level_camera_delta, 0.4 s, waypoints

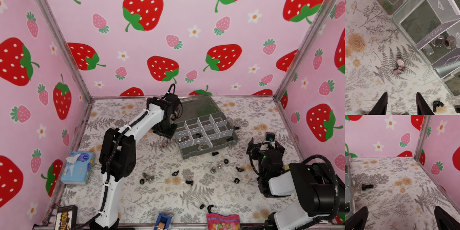R 398 785 484, 29 22 93, 96 -12 -27, 96. L -48 795 531, 1 99 14, 91 5 -42, 42. Camera 900, -2 77 64, 100 2 0

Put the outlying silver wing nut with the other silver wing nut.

R500500500 L490546502494539498503
